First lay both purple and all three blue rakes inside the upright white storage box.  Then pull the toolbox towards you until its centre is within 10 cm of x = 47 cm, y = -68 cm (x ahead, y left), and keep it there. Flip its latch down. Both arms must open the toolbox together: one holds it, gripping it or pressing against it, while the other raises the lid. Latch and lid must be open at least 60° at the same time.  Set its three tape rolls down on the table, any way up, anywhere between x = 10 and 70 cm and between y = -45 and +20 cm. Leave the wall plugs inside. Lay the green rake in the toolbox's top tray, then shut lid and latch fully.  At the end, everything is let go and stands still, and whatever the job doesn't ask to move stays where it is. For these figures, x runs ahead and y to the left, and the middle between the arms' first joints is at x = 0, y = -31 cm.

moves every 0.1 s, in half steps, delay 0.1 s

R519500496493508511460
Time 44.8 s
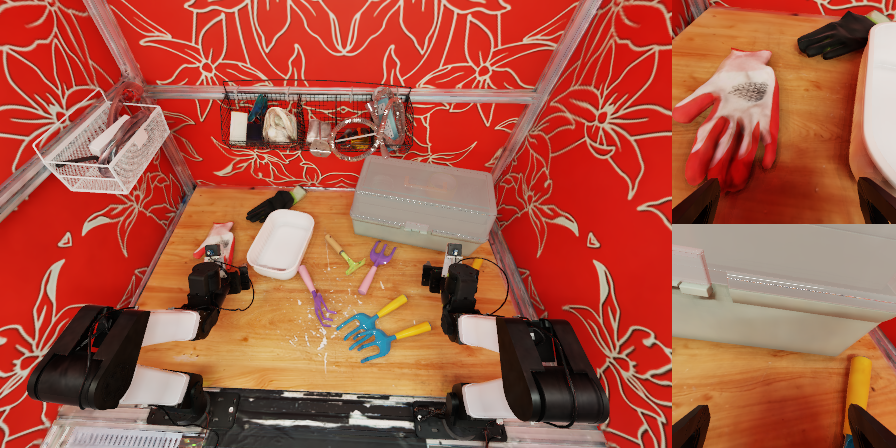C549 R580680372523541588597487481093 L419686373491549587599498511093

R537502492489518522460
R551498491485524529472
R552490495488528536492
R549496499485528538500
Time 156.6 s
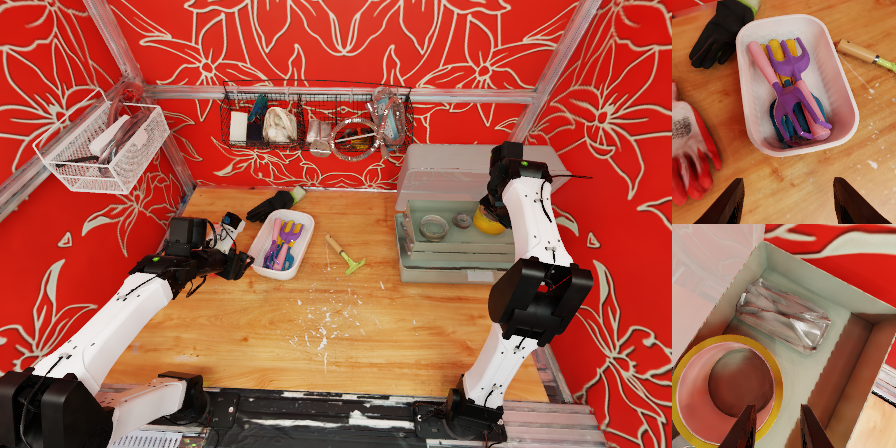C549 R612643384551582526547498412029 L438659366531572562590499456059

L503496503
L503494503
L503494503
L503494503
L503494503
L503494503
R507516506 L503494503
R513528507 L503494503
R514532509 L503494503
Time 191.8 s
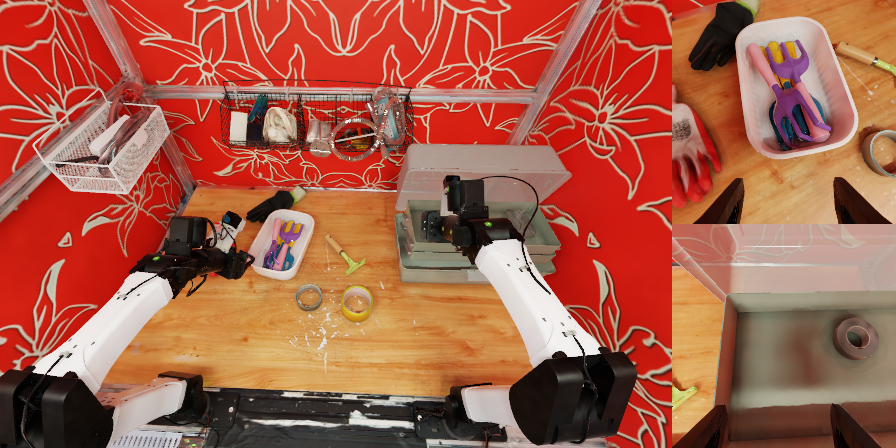C549 R567642378507570571600497493069 L438659366532572562589499455060

R555498539518488502500
R552508542516488502500
R548512542514486501500
R541508538514486501500
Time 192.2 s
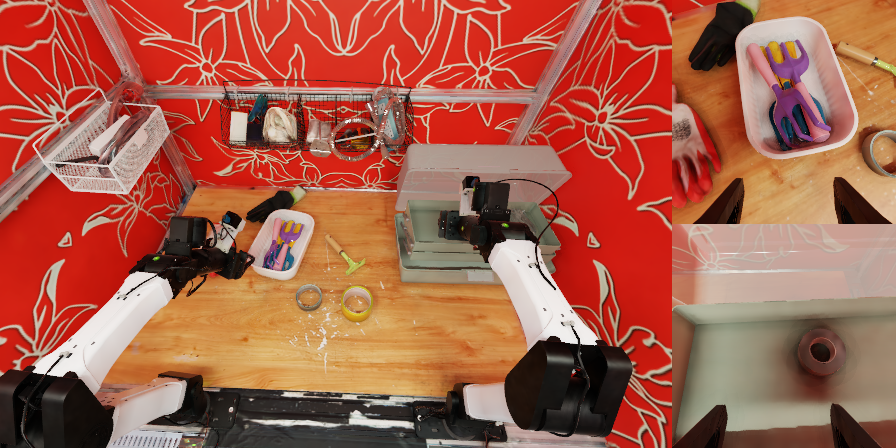C549 R579645382507568573600499492069 L438659366532572562589499455060

R531498534514486501500
R515488526514488501500
R511486523514488501500
R512486521515490499500
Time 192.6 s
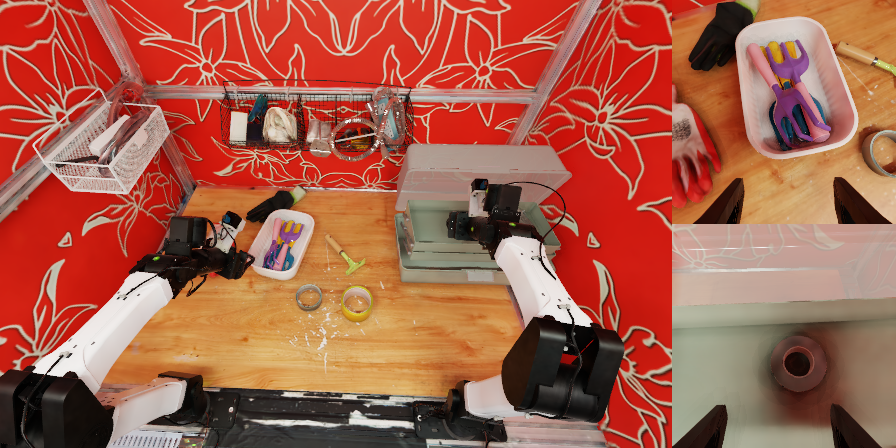C549 R585649385506568573600499493069 L438659366532572562589499455060

R514488522515490499500
R512490519512492501500
R511490517510492500500
R511490517510492500500
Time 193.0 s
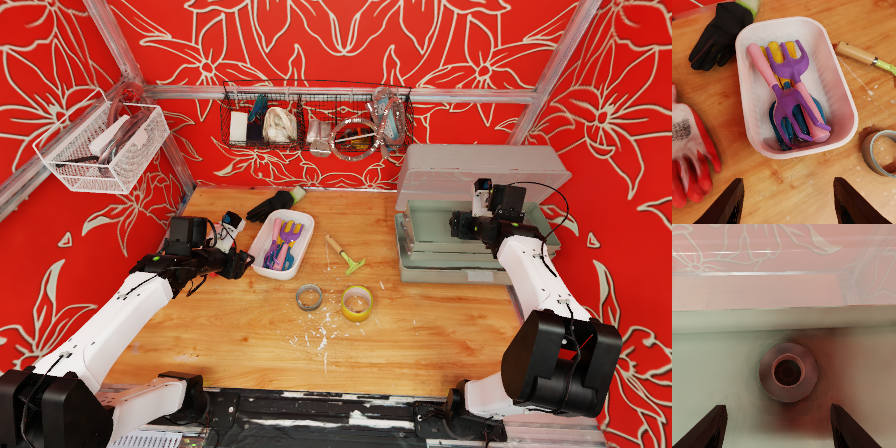C549 R588650387505567574600499493069 L438659366532572562589499455060

R511488517512492501500
R511486517512492501500
R505482515512492501500
R499482512512492501500
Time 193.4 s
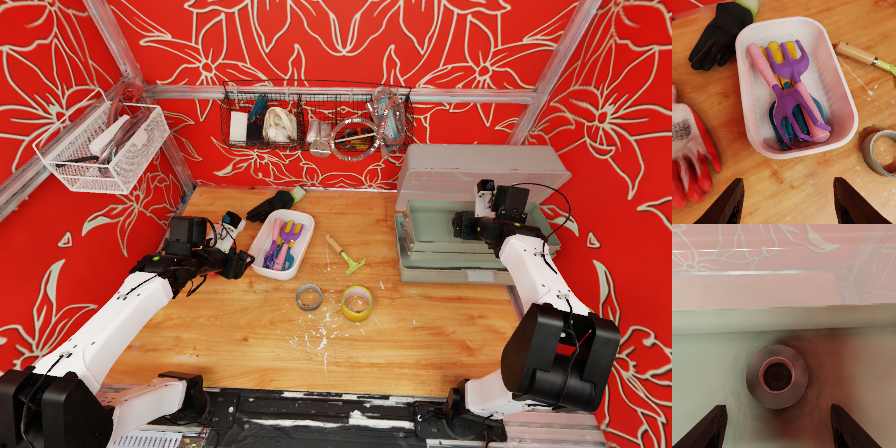C549 R591652388505567574600500493069 L438659366532572562589499455060

R495480511511492498500
R496478509511492498500
R496480509510492500500
R496480509510492500500
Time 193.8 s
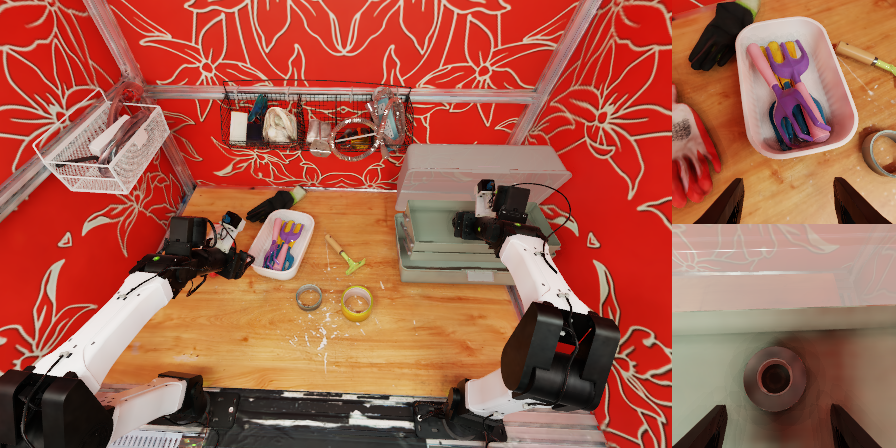C549 R591652388505567574600500494069 L438659366532572562589499455060

R498482508510494500500
R499486506508496500500
R500490502
R498494500
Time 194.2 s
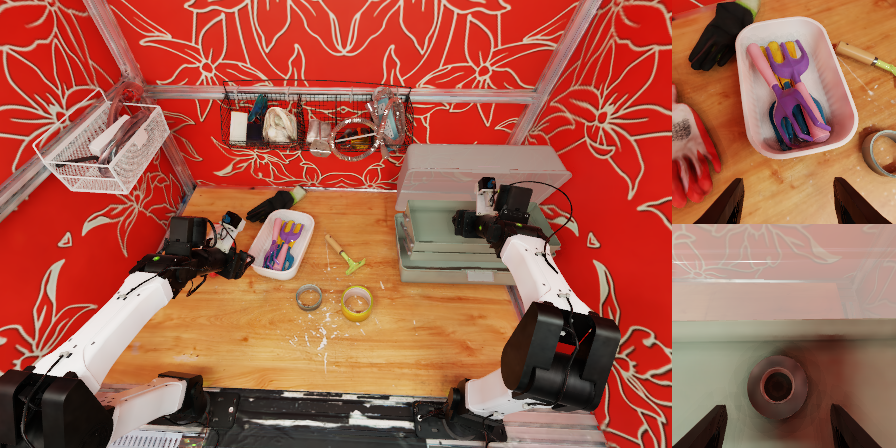C549 R590650390503564577600500496069 L438659366532572562589499455060

R498496498
R501496496
R501496496
R501496496
R500494498
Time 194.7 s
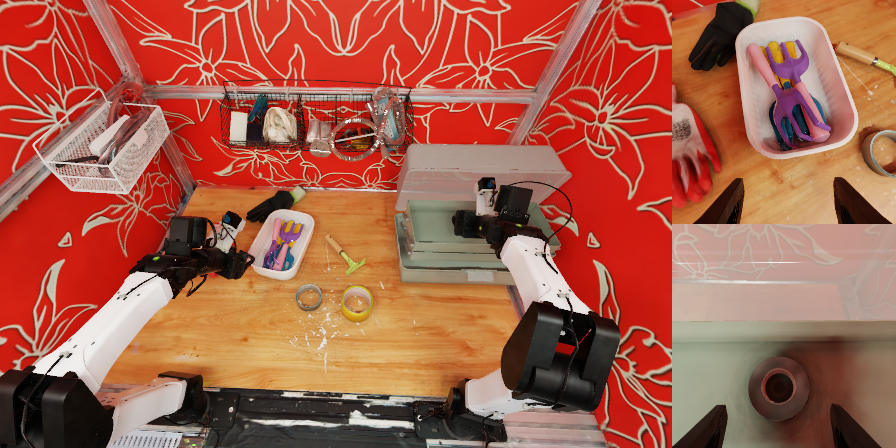C549 R590650390502563577600500497069 L438659366532572562589499455060

R500494498
hold
hold
hold
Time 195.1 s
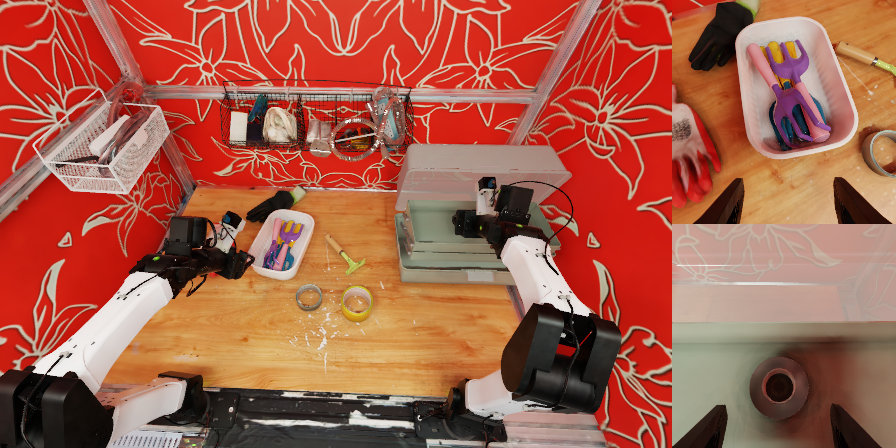C549 R590649390502563578600500497069 L438659366532572562589499455060

hold
R500514508
R498524516
R500532520
R501538525
R503540525
R501538523
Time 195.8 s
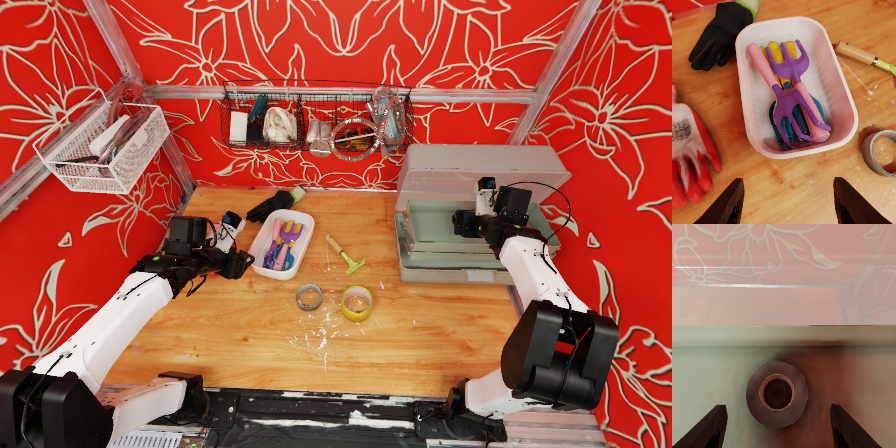C549 R591651391503562579600500497069 L438659366532572562589499455060

R500536520
R500534520
R499536522
R498536520
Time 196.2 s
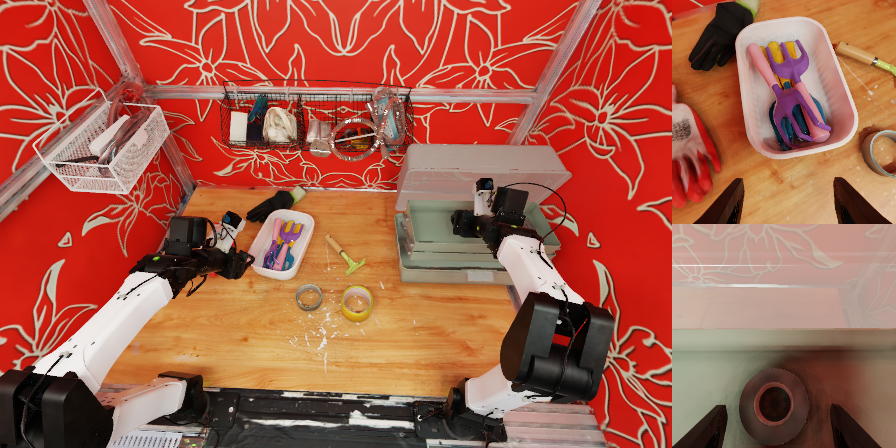C549 R591653393503562579600500497069 L438659366532572562589499455060

R498530516
R497524512
R498522508
R498524508
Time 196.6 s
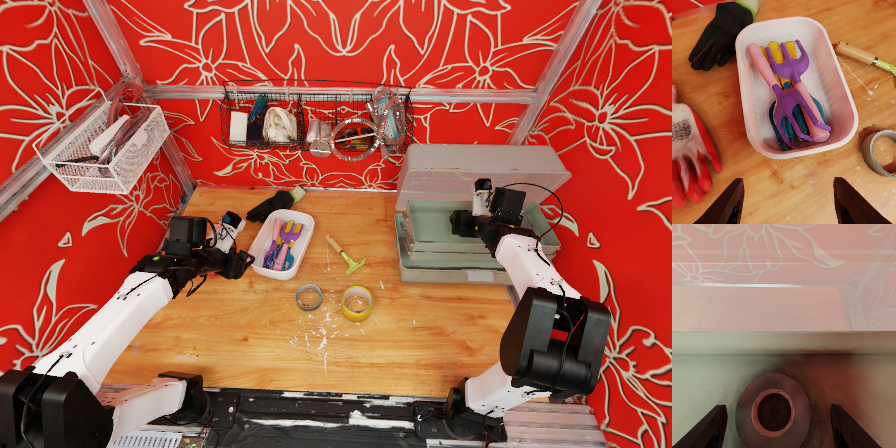C549 R591654395502562579600499497069 L438659366532572562589499455060

R498524508
R497522505
R500514502
R500506500
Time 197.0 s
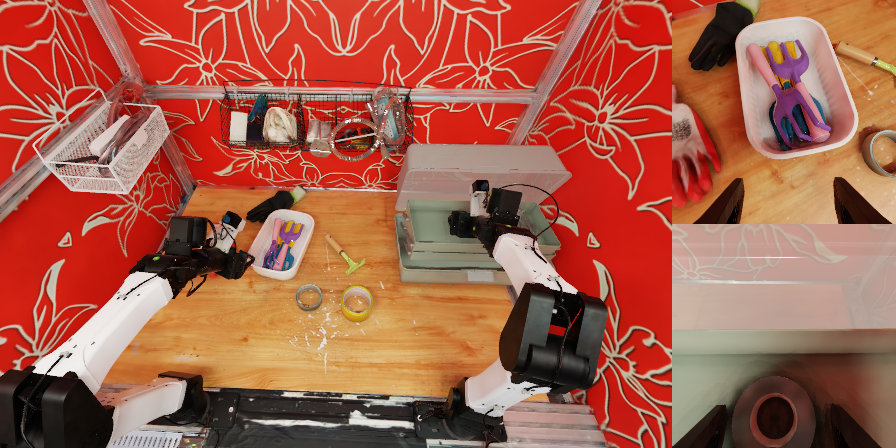C549 R591657395503563578600500497069 L438659366532572562589499455060

hold
hold
hold
R500500500498500500470
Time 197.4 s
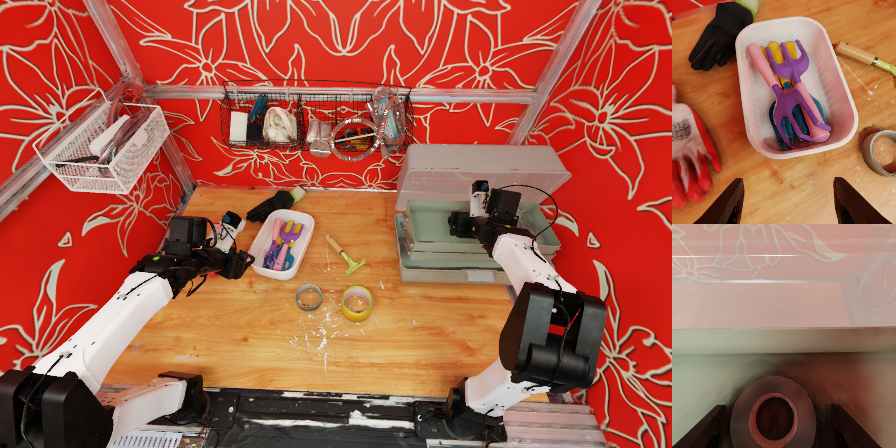C549 R591657395503563578600500496069 L438659366532572562589499455060

R500500500498500500470
R500500500498498500484
R500500500500498500488
R498500500500498500488
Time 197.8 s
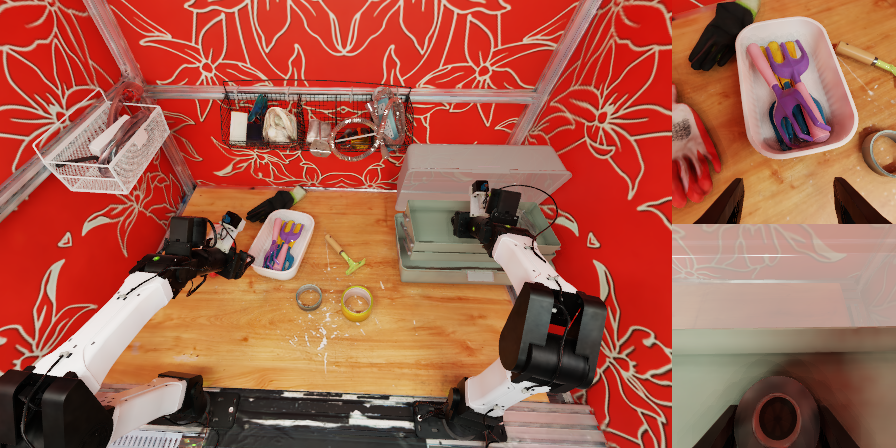C549 R591657395503563578600500496051 L438659366532572562589499455060

R498500500500498500488
R498482489
R499462479
R497448456
R496434434
R494416425
R497412423
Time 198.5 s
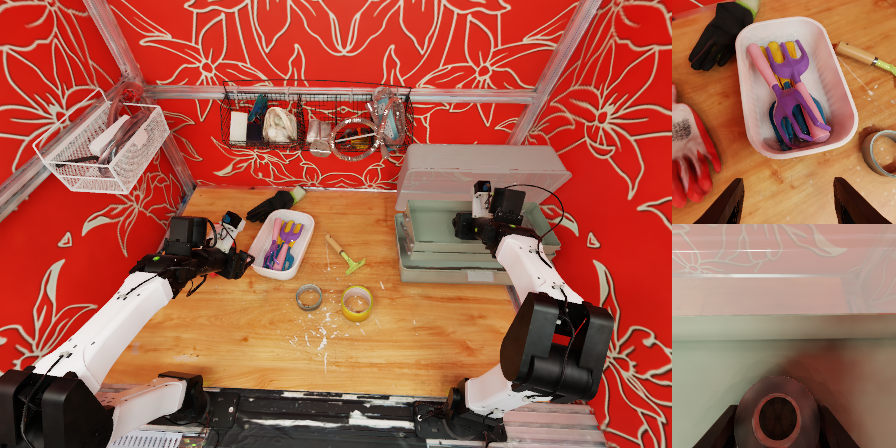C549 R590653390503565576600500496051 L438659366532572562589499455060

R495420429
R494422437
R495438458
R496450474
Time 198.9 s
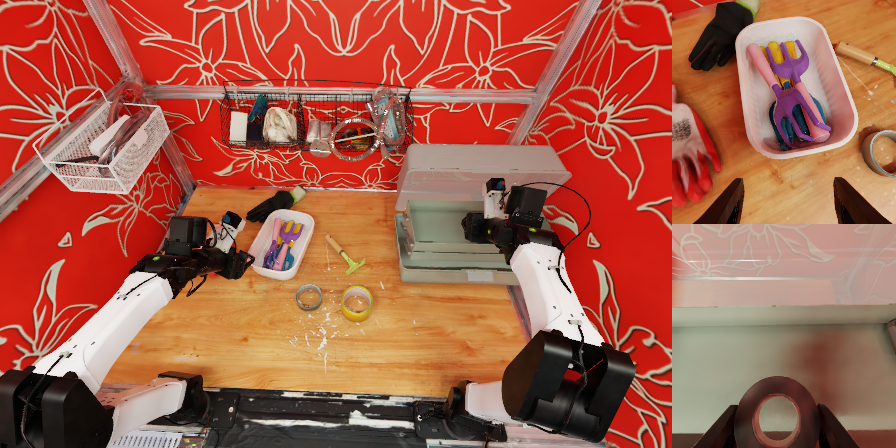C549 R590643381503564576600500496051 L438659366532572562589499455060

R493468484
R496474489
R497470493506498499490
R499468496509498498490
